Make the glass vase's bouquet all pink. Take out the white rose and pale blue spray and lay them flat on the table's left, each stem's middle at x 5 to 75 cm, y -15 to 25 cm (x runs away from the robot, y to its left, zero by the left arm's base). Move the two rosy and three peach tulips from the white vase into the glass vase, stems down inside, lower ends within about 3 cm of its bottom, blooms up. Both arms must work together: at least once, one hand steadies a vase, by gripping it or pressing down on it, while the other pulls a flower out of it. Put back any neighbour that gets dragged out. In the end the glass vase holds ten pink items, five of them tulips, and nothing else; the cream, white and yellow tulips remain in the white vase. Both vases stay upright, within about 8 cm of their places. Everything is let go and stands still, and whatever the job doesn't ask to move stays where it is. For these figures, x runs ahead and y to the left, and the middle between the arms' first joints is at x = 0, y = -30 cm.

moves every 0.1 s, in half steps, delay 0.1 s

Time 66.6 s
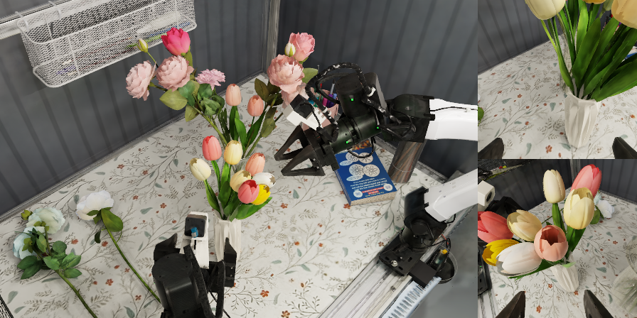C546 R518656393411538475483523596048 L483677364506529595600505492091

R494434500504502522500 L539546540527498491500
R494438500504500522500 L524524548519496493500
R496450501503500519500 L512512545512496495500
R498466501502500515500 L498470531519494497500
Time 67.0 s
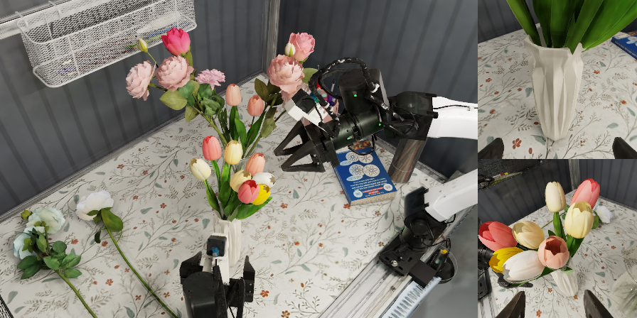C546 R518651393410535476483522596048 L492697368512532594599499488091

R498478499502500509500 L494450523523494498500
R498488499 L494450515521496498500
R498496499 L495458511517496499500
L495466509513498497500
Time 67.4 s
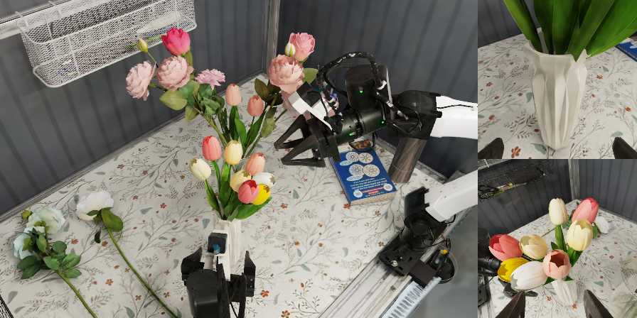C546 R518647393408530476482520596048 L492696370510528595599500489091

R500504500 L496470507511498497500
R500506500 L498474506511498499500
R500506500 L496480505508498500500
R500506500 L499484504
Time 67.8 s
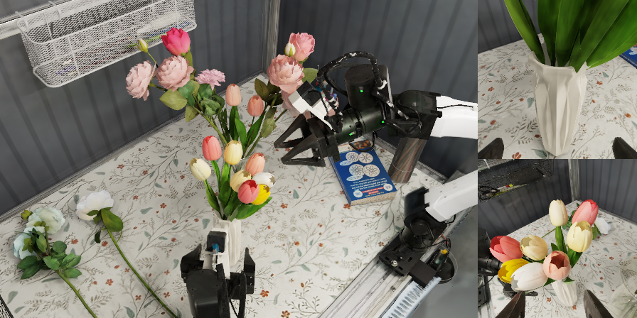C546 R518647393408530476482520596048 L491694370510525596600499490091

R500506500 L499490502
R500506500 L500494500
R500504500
R500506500
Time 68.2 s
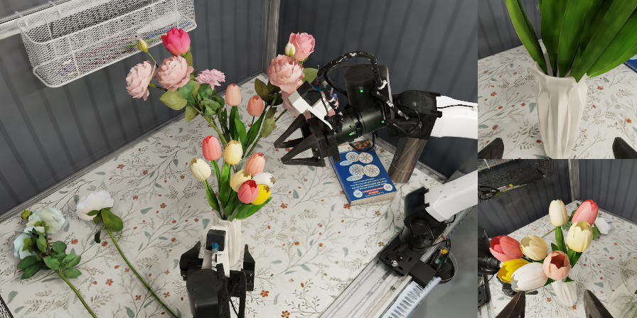C546 R518647393408530476482520596048 L491692371509522597600500491091

R500504500
R500504500
R500504500
R500504500
R500504500
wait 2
L502494521504498501500
L503486540508496500500
L504494559508498500495
L500500566506496500495
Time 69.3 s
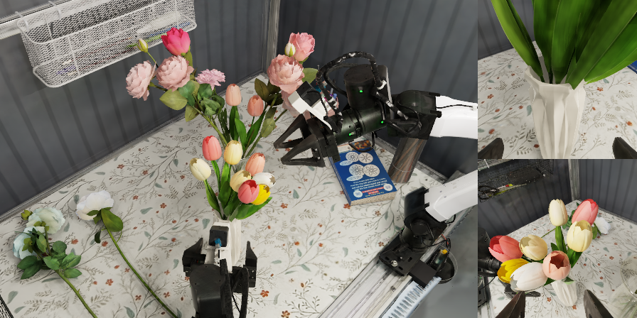C546 R517647393408530476482520596048 L492692374509523597600500490090

L500504558504498499492
L503504549504500499492
L500504529502500499492
L500508515501500498492
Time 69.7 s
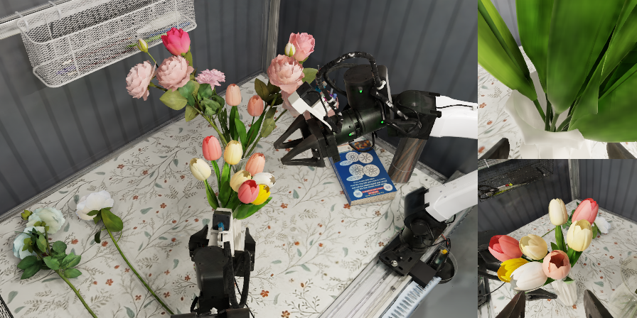C546 R518647393408530476482520596048 L493694383509523597600500490080

L501504504501500498492
L499504502501500498492
L499504502499500498492
L499506502499500498492
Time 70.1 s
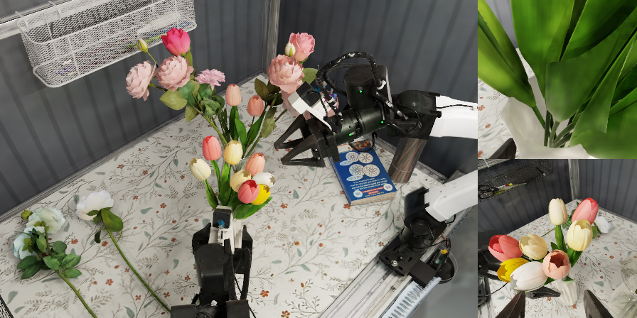C546 R518647393408530476482520596048 L493694384510523597600500490068

L499506502499500498493
L500506500499500498495
L500504500
hold
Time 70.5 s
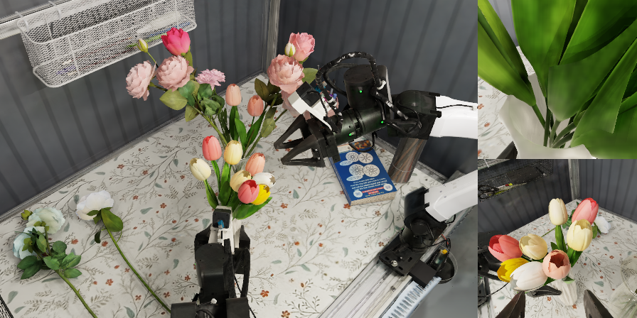C546 R518647393408530476482520596048 L493695385510523597600500490060

hold
hold
L498502499500500500495
L498502499500500500495
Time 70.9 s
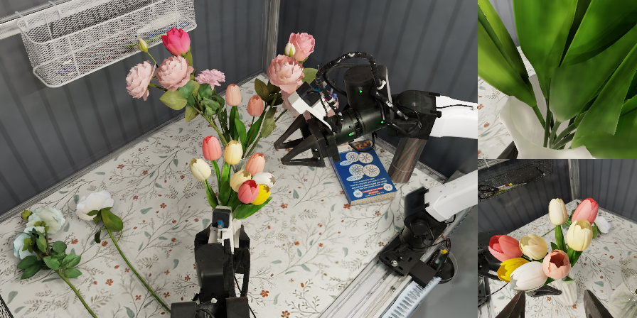C546 R518647393408530476482520596048 L493695385510523597600499490060

L500502500500500500495
L502502499499500502506
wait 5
R486500498501502502500
R469500498502504507500
R456506494502504507494
